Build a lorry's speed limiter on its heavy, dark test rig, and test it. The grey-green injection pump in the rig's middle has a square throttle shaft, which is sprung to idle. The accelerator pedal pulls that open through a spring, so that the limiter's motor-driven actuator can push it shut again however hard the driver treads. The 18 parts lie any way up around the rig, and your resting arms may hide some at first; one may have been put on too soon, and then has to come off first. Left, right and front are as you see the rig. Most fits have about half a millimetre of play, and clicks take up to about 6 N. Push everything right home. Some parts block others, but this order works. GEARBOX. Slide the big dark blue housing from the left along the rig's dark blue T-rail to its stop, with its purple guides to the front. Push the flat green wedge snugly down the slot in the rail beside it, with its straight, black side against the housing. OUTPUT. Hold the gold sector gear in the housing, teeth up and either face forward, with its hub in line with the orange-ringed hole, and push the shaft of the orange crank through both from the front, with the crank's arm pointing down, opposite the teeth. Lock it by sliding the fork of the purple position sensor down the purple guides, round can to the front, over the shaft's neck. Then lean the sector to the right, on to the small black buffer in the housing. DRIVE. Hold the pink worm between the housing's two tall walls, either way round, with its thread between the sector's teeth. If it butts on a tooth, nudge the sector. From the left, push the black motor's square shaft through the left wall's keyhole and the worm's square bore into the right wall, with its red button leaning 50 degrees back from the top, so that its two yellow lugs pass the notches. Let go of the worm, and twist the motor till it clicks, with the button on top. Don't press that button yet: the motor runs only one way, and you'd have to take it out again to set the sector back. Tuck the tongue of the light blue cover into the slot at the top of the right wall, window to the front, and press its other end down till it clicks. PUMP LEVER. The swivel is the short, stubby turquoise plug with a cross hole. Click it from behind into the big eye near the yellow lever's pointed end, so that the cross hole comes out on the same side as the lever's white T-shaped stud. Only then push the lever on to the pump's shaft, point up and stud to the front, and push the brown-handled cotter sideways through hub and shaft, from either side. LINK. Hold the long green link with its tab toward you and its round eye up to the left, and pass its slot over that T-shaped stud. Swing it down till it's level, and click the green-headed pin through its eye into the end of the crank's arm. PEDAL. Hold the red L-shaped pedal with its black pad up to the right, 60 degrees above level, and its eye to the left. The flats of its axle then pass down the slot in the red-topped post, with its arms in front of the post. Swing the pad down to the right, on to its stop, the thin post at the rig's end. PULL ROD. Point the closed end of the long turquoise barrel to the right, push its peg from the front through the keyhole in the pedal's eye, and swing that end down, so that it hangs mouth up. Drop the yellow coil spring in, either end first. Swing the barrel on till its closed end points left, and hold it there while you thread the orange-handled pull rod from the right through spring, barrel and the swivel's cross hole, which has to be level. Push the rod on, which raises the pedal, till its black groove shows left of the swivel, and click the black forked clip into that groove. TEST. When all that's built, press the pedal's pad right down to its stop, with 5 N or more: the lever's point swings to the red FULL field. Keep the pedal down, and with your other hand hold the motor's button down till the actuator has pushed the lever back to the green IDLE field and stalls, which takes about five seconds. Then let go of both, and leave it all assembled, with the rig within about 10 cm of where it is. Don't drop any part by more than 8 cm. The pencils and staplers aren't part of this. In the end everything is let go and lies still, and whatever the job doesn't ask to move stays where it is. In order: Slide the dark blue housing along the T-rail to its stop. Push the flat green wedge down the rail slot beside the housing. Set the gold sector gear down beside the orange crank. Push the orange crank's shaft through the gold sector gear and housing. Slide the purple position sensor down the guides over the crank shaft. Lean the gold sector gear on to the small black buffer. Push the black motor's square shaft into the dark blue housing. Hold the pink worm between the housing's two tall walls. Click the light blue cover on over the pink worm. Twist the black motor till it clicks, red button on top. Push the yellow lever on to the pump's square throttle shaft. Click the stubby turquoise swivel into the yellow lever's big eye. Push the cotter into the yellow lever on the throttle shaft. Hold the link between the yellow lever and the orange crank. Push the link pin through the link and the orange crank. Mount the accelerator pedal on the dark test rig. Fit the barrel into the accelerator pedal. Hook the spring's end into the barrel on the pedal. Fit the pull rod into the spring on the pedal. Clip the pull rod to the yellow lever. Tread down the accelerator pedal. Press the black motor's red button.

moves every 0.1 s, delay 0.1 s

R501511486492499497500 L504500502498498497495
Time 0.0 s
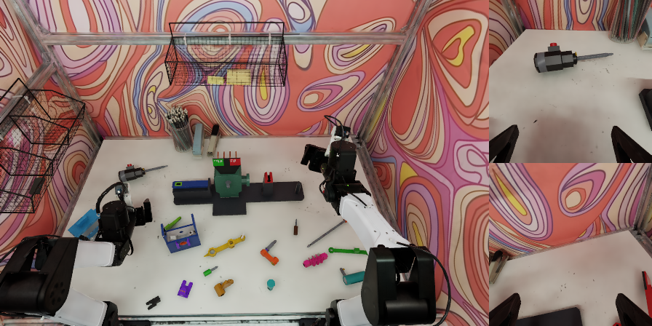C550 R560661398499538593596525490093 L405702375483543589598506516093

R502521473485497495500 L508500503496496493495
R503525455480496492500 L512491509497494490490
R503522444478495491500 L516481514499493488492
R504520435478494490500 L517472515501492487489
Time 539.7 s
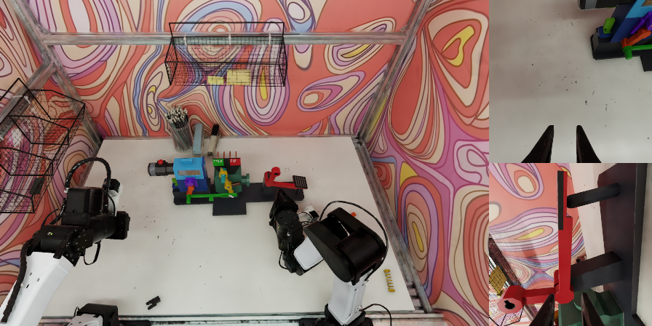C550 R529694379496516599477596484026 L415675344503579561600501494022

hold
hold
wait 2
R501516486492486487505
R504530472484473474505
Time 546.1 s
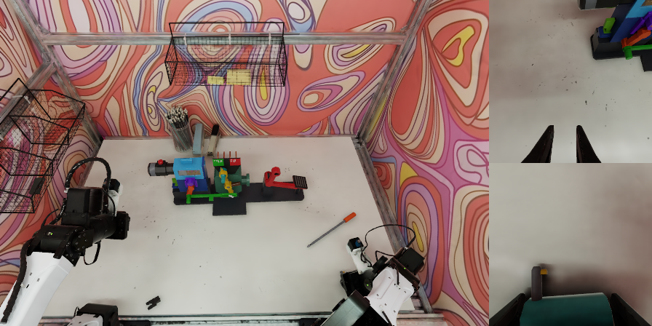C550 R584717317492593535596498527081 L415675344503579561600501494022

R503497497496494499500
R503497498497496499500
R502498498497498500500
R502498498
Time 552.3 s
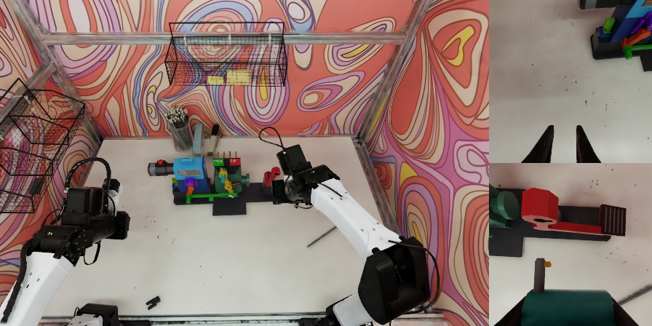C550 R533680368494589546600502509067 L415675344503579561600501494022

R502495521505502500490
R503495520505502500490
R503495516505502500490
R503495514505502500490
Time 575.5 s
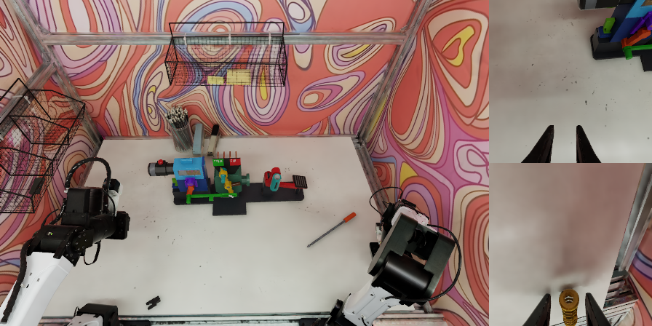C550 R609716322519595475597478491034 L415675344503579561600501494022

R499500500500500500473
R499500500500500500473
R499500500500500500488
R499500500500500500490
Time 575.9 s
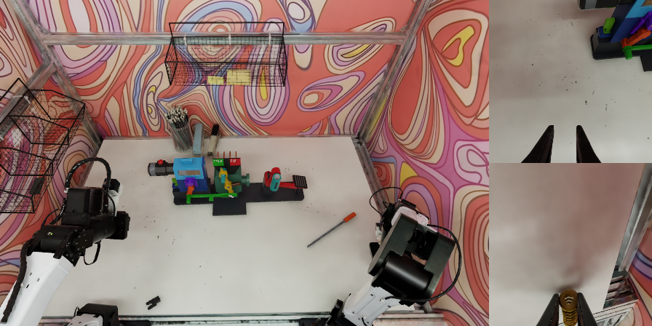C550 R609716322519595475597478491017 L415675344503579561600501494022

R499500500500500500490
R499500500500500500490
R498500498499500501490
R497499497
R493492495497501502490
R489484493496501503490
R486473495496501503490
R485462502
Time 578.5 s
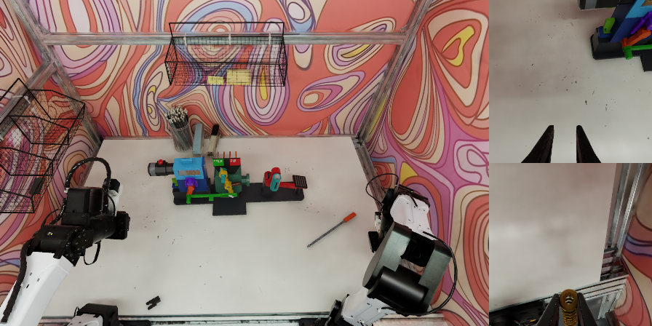C550 R604702324518595475597479490017 L415675344503579561600501494022

R497499569530499499490
R495495582536498499490
R491487588539496500490
R488480590541495501490
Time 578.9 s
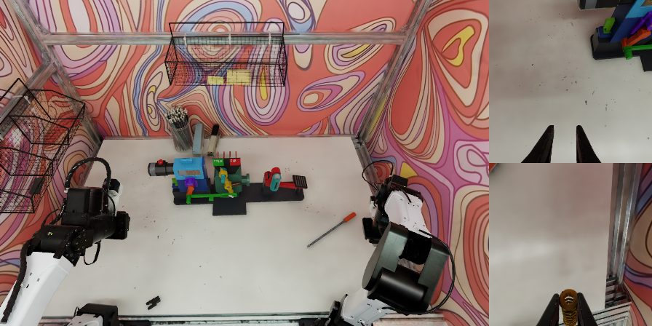C550 R602702341519598498598481488017 L415675344503579561600501494022

R484470589542493503490
R481462589542492503490
R476453586542491504490
R472447584542489505490
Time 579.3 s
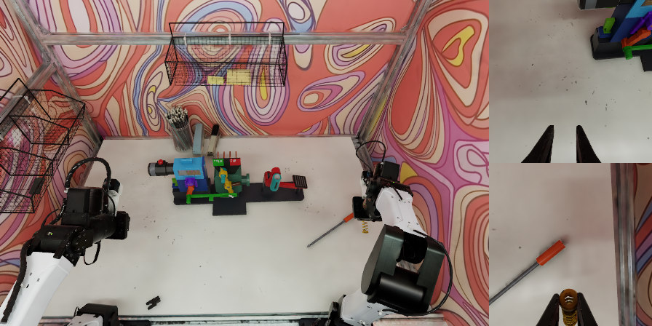C550 R596698361515595529599488490017 L415675344503579561600501494022

R467440578542488506490
R464433573542486507490
R458426566542485507490
R455420561542483507490
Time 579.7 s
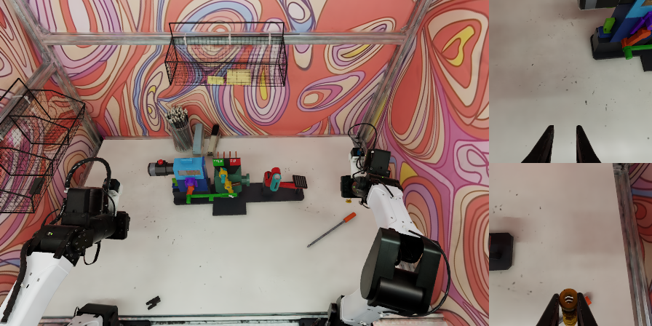C550 R584684383502578563600497500017 L415675344503579561600501494022

R451417551541482508490
R448414543540481508490
R442422527536479508490
R436429514532477507490
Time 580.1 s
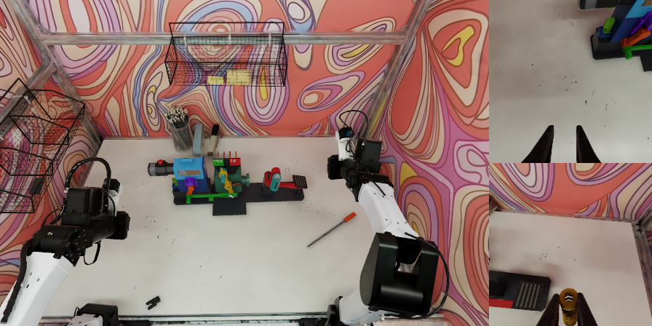C550 R568667396483554582598504518017 L415675344503579561600501494022

R432444496526476506490
R430461482521475506490
R437479474515477505490
R446488473512480504490
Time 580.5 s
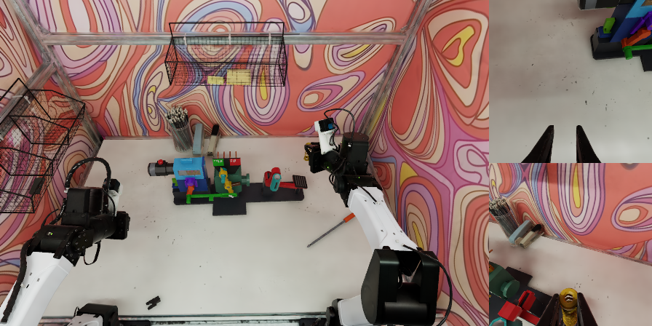C550 R546654395459535584591504542017 L415675344503579561600501494022

R459490478510485504490
R468490481510488503490
R475489484509489503490
R477490484509490503490
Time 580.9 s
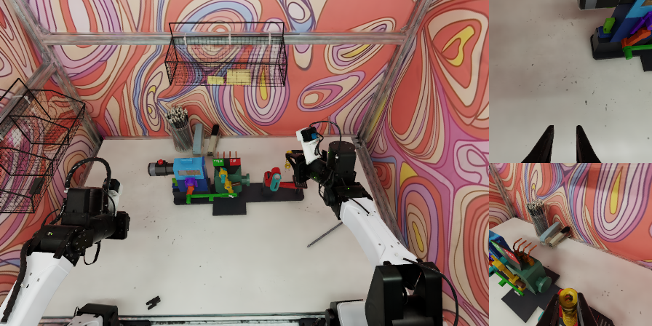C550 R533654387446531578583505556017 L415675344503579561600501494022

R481491487508492503490
R484493488508493502490
R490492493508495502490
R495492497507497502490
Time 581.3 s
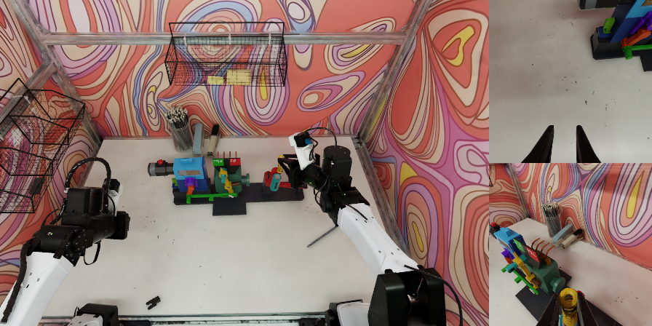C550 R527653382438528574578505563017 L415675344503579561600501494022

R497494500508498501490
R498497501508499501490
R498503501508499501490
R498508502507499501490
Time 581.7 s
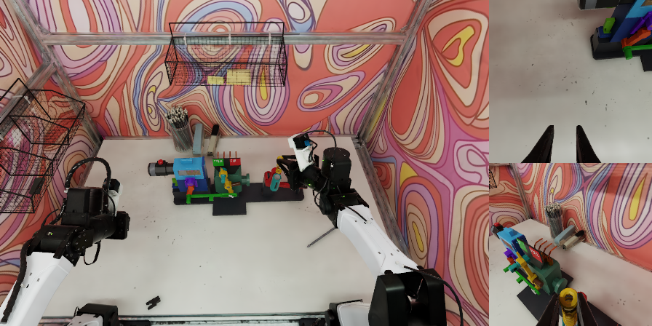C550 R526654381437526573577505564017 L415675344503579561600501494022

R499510502506499501490
R499512502504499501490
R499508503504499501490
R499505503504499501490
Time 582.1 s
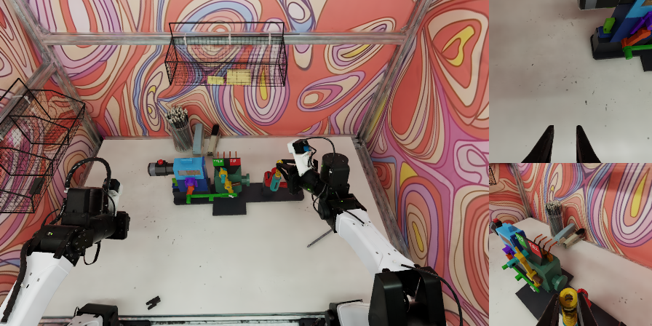C550 R526657381437526573577504564017 L415675344503579561600501494022

R499502503504499501490
R499501503504499501490
R499502503504500501490
R499502503504500501490
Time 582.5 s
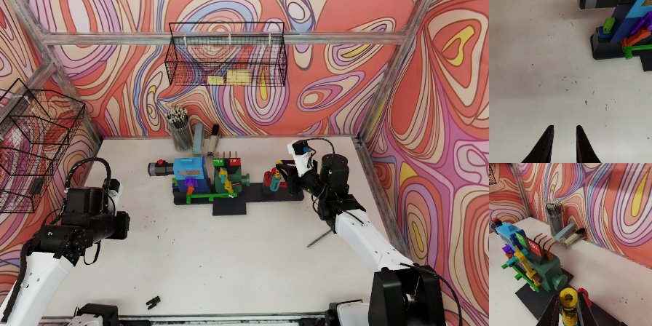C550 R526658381437526573577504564017 L415675344503579561600501494022

R499501503503500500490
R499497503503500500490
R500495502503500500490
R500496501
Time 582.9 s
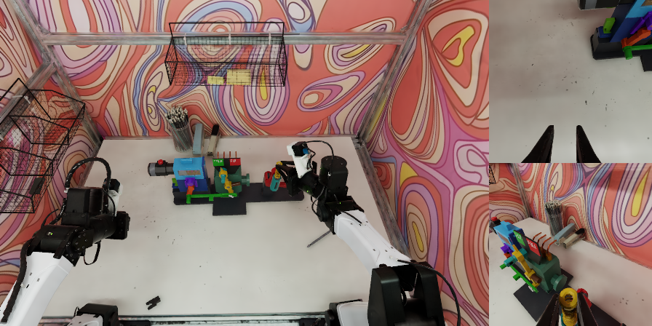C550 R526659381437524574577504564017 L415675344503579561600501494022

hold
hold
hold
hold
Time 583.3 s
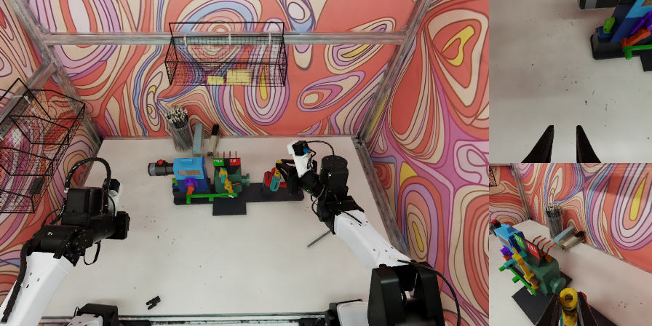C550 R526658382437523574577503564017 L415675344503579561600501494022

hold
R500502499500500500490
R500504498
R500505498
R500504498
R500502499
R499502500
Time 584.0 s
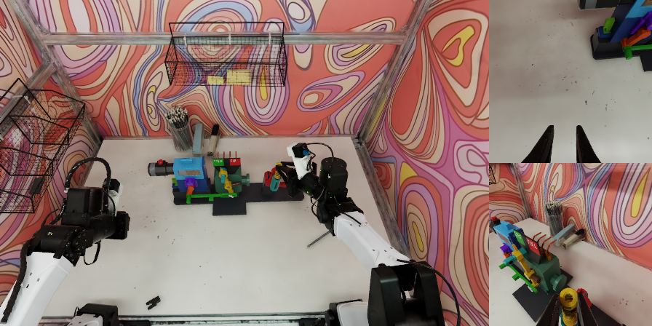C550 R526660381437524574577503564017 L415675344503579561600501494022

R499502500
R499502500
R500503500
R500503501
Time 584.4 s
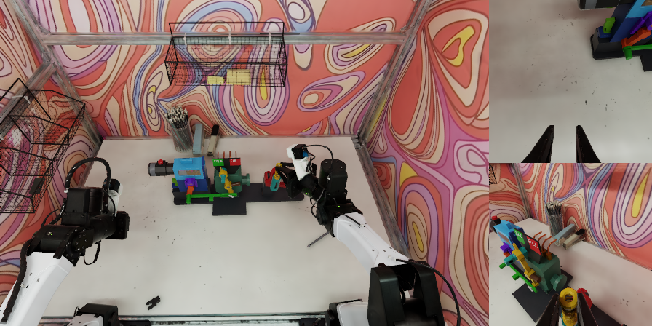C550 R526661381437523574576503564017 L415675344503579561600501494022

R500502501
R500502501
hold
hold
hold
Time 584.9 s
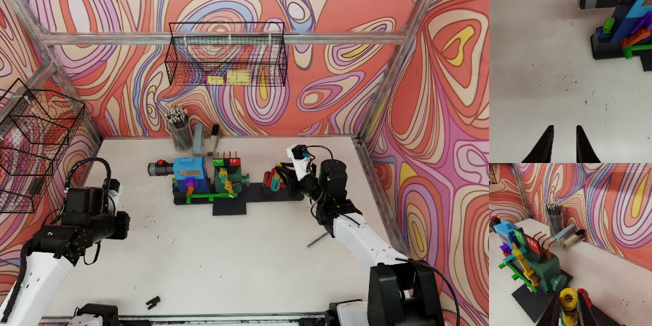C550 R525661381437522574576503564017 L415675344503579561600501494022

hold
R500503501
R500504501501500500490
R499506501
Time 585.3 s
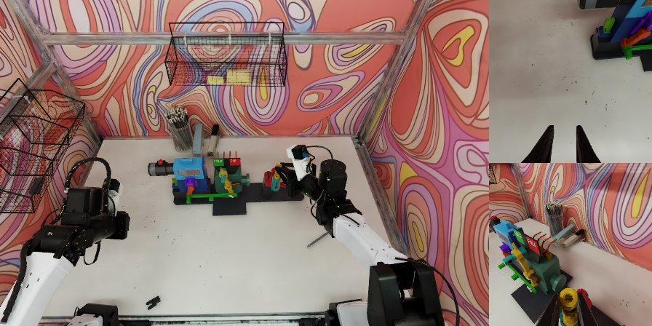C550 R525661381437522574576502564017 L415675344503579561600501494022

R499505501
R499505501
R499506501
R499507501
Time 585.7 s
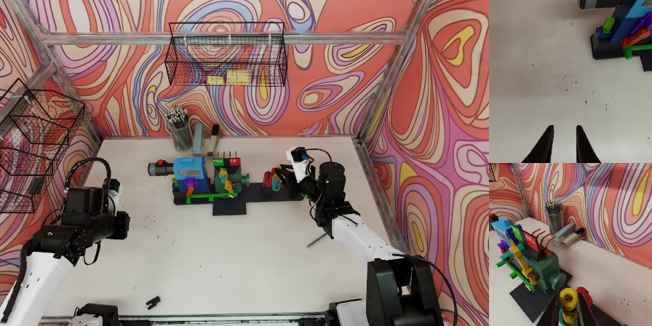C550 R525664381437522574576502564017 L415675344503579561600501494022

R499508501
R499508501
R500507501
R500507500
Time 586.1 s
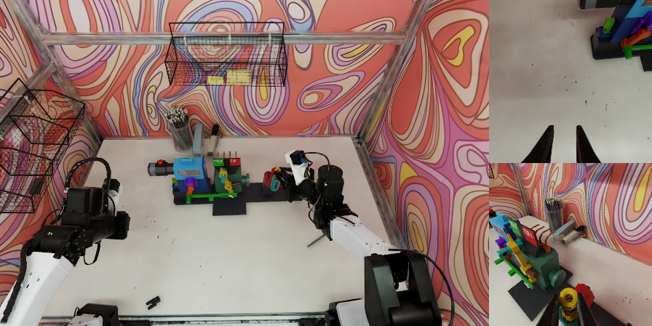C550 R525667381437523574576502564017 L415675344503579561600501494022

R500507500500500500490
R500504500
R500502500
hold
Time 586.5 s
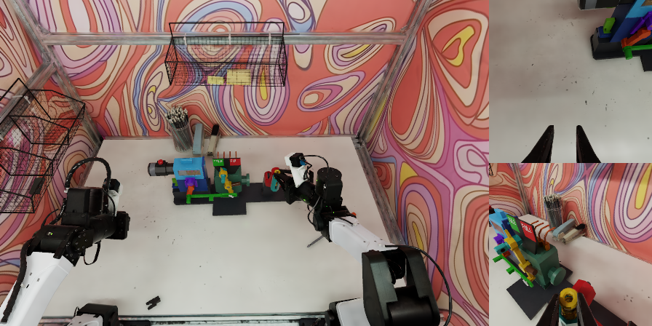C550 R525669381437523574576502564017 L415675344503579561600501494022

hold
R500500500500500500514
R500501500500500500512
R500502500499500500509
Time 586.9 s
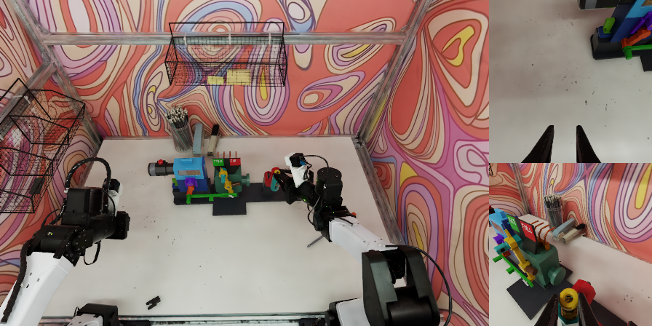C550 R525669381437523574576502564024 L415675344503579561600501494022

R499502499
R504501494498499500500
R508500489497499500500
R513496483
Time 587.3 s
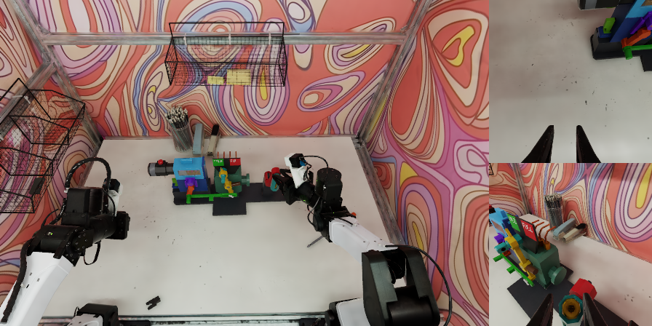C550 R525670381436523573576503565029 L415675344503579561600501494022

R516489480
R517483482501500499500
R516484485502501499500
R511492490
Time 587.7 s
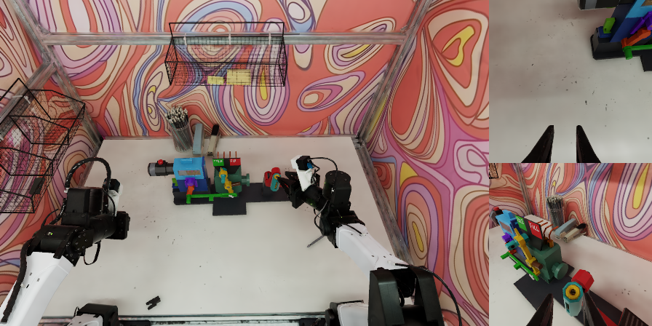C550 R528667376436523574576504565029 L415675344503579561600501494022

R507499493
R504502496
R504502497
R504500497
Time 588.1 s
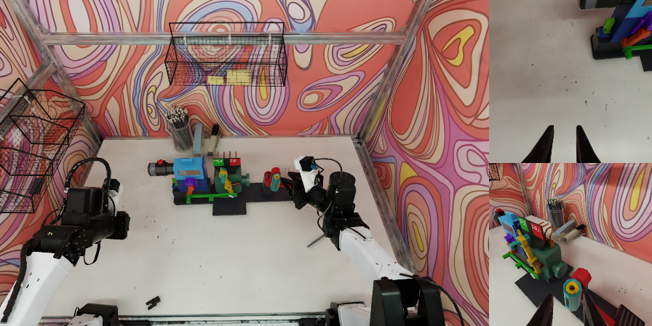C550 R530665375436522574576503565029 L415675344503579561600501494022

R504499498
R503498498
R502498498
hold
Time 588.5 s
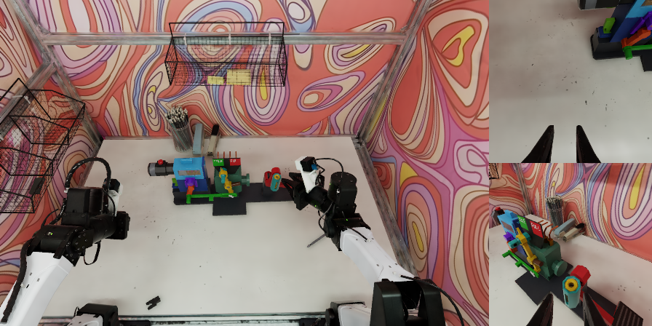C550 R531665374437523574576503564029 L415675344503579561600501494022

hold
hold
hold
R515516499488510501500 L513513491492507501500
R530533498475521502500 L526526482484514503500
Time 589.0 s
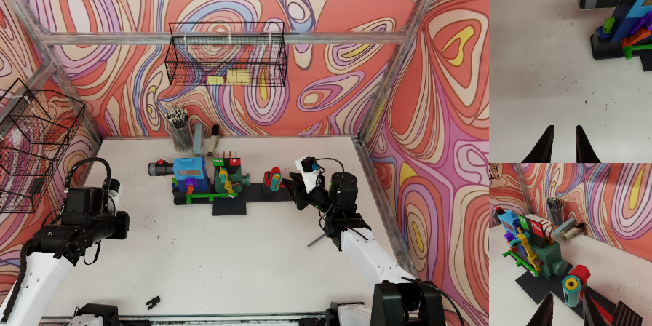C550 R531665374437524574576503564029 L415675344503579561600501494022

R545544494464531504500 L539541469475523507506
R553549491458538505500 L543548460470528510506
R556546489457541505505 L538548450468530513507
R557538489458542505505 L532546444467530516500
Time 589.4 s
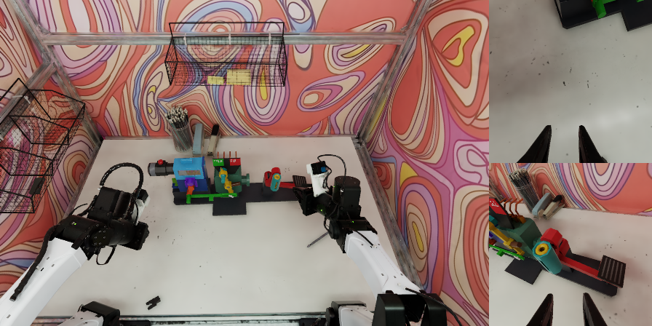C550 R543677371456547577590521538030 L429686337511591540595502468028

R558533488460542504500 L523539438469531518513
R557536487459542504500 L516536435469531521511
R555540484457542505509 L505529435471530523506
R554540482457541505509 L498524437473529524500
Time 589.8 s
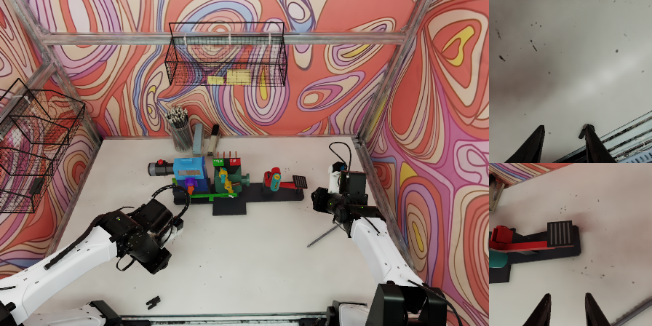C550 R558684370480570569595530497033 L440697322506599511580502440040

R553536481458541504500 L492517448479524522500
R551534479458541504500 L490512458483520519500
R548531481459539503500 L488506474489512514500
R546530482460538503500 L486502484493506510500
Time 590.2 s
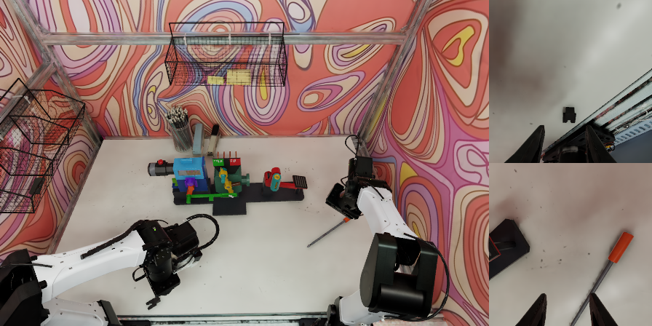C550 R574695368496592539583525450042 L444705307487599491558500419041

R540526491468530502500 L486499490495502507500
R534522499476524501500 L487498491496501506500
R520513497485515500500 L487498491496501506500
R509506495490509499500 L487498491496501506500
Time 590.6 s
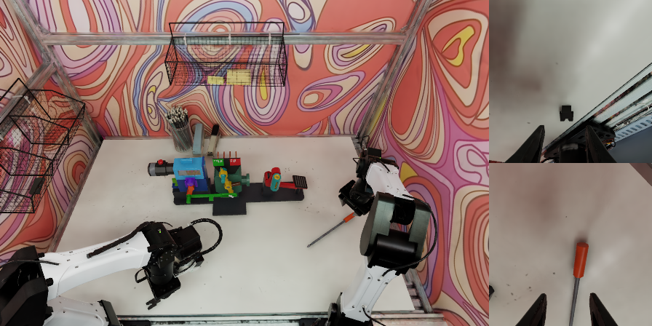C550 R588704370500600508560507420042 L443705305483598489555500416041

R503502491493505499500 L489498493496501506500
R502501494494503498500 L491499495497501504500
R503501496495502498500 L494500497499500503500
R503501497496502498500 L497500499
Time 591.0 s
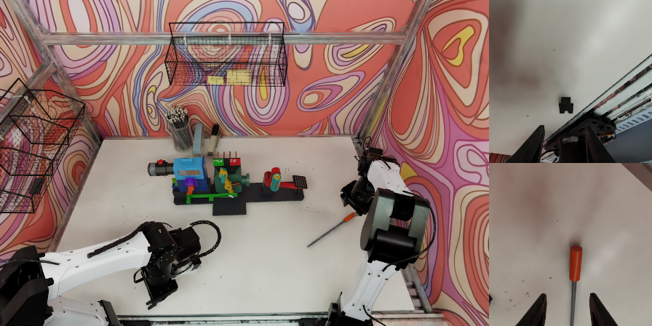C550 R589704369500600505556504418042 L441705303479597486554499416041

R503503497496501498500
R501504497497501499500
R501503498
hold
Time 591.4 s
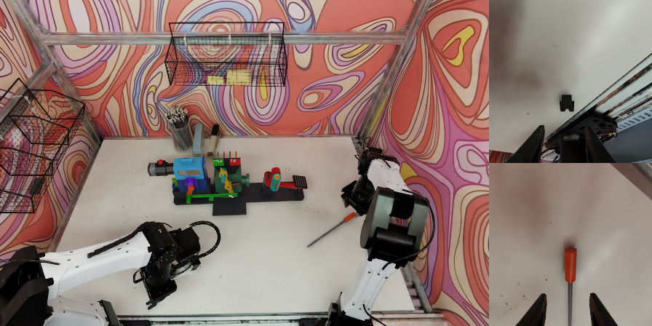C550 R590705368501600502555501417042 L440705303478597486554500416041

hold
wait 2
R500505504502499499500 L503508502501500498500
R501511508504499498500 L505515504503500496500
R501518507503499498500 L504521504503500496500
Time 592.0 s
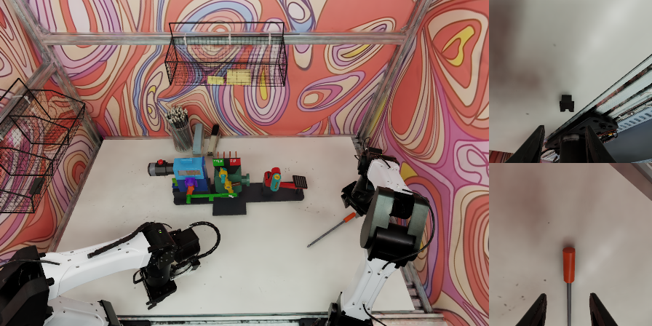C550 R590705368502600501555500416042 L440705303478596486554500416041

R500524503 L505523504503500496500
R499526499 L504520504502500496500
R498524498 L504518504502500497500
R498520498 L504515504502500497500
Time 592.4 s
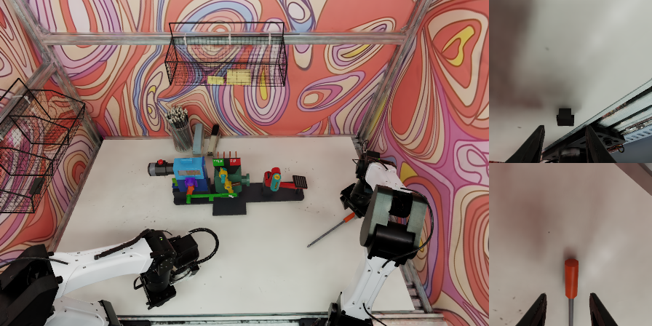C550 R591710369503600503555501416042 L438712301478596486554500416041

R498518498 L503513503502500497500
R498516497499499500488 L502511502501500498488
R497515496498499501488 L501509501501500499488
R497512496498499501494 L502506502501500498493
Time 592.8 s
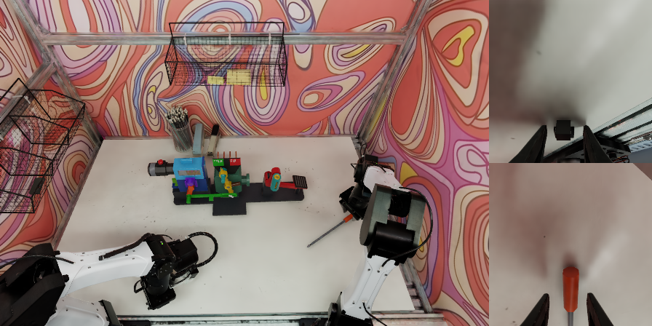C550 R591714369503600503555501416033 L437716301478596485554500416033

R497509495 L503503503
R497507496 L504501504
R497507495 L504501504
R497507495 L504500504
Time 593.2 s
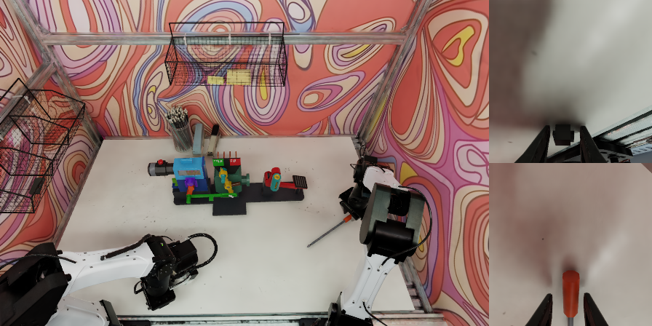C550 R591715369503600503555500416030 L437717300478596485554500416029

R497507495 L504500503
R497505496 L503500503
R498503499 L503500502
L502500502
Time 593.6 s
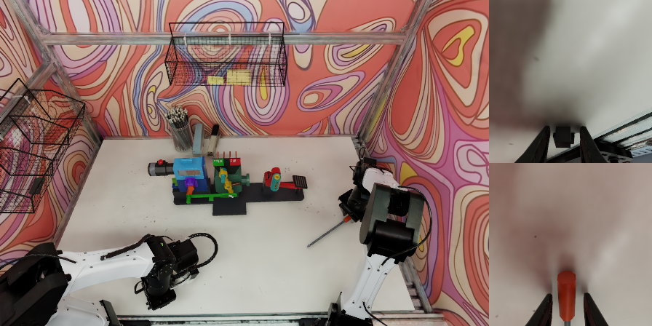C550 R591716368503600501555500416030 L438717301478597486554500416029

L502500502
L502500501
L502500501
L502500501
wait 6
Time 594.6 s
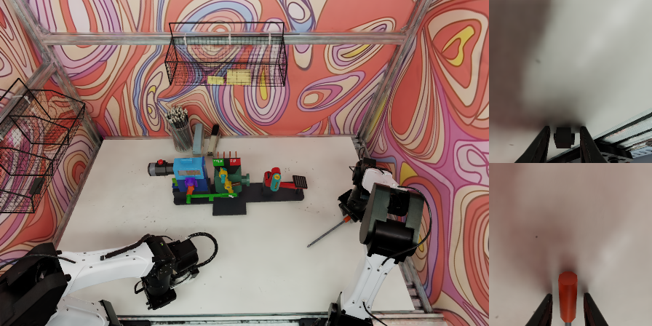C550 R591716368503600502555500417030 L438717301479597486554500416029

R500500500500500500475 L500500501500500500476
R500500500500500500475 L500500500500500500476
R500500500500500500490 L499500500500500501489
R500500500500500500492 L499500500500500501493
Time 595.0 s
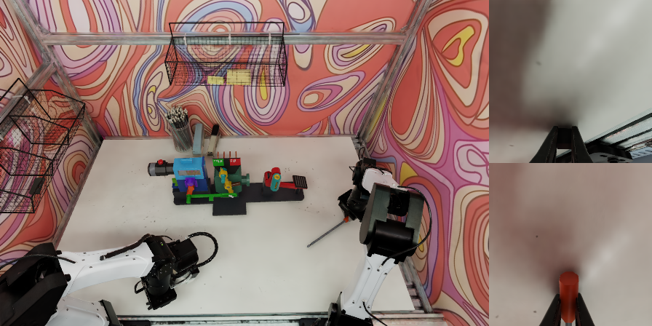C550 R590716368503600502555500417014 L438717301480597487554500416013

R500500500500500500492 L499500500500500501493
R500500500500500500492 L499500500500500501493
R500500498499500500490 L498499499
R499500496 L497499498499500502490
R498492494497500501490 L495493497498501503490
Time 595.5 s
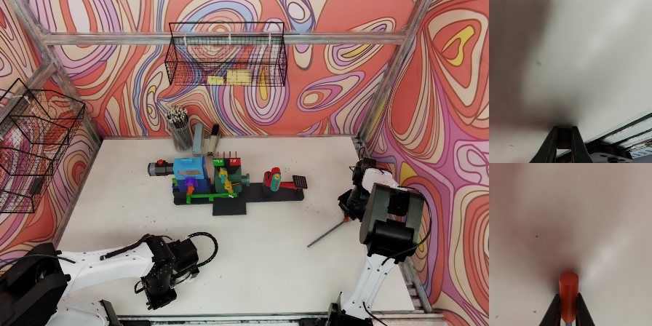C550 R590717368503600502555500417014 L438717301480597487554500416013

R498484492496500501490 L493487496497501503490
R498472492497500501490 L493479499497501504490
R499461497 L493472502498501504490
R502457506503500499490 L495469506498501503490
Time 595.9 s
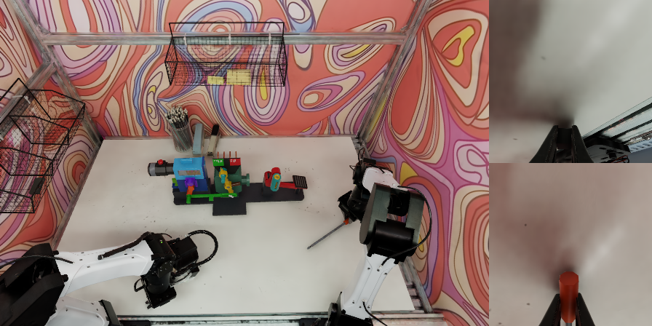C550 R590715365501600497555497417014 L438714302479597486554499416013

R504455511506500498490 L495469508498501503490
R503464509506500498490 L496474510499500502490
R502473505505500498490 L498478510499500502490
R501480502504500498490 L497486504
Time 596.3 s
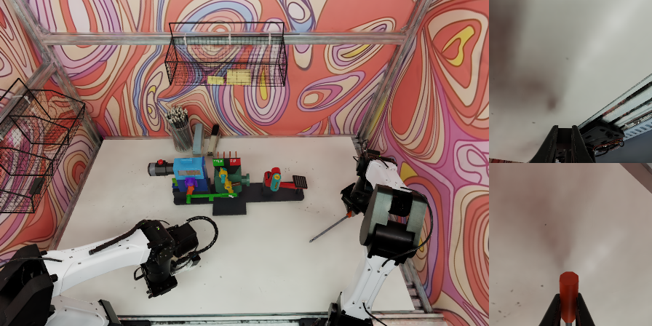C550 R590707368502600499555498417014 L440706307481597488554500416013

R501482502504500498490 L495492499498501503490
R502482503504500498490 L493497495497501504490
R502482503504501498490 L493498495497501504490
R502485504504501498490 L493498496497500503490
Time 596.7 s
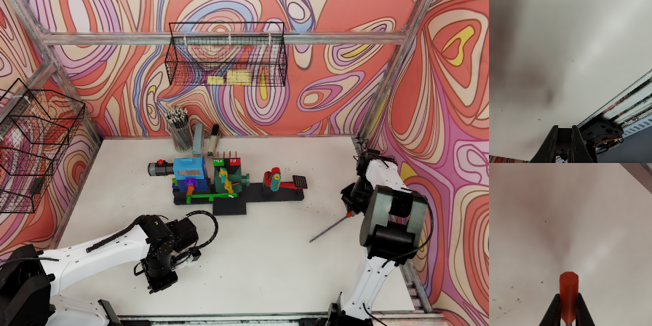C550 R590706367502600499556498417014 L441704309482598488554500416013

R502490504503501499490 L494498496497500503490
R502496502 L495498497498500503490
L497499498
hold
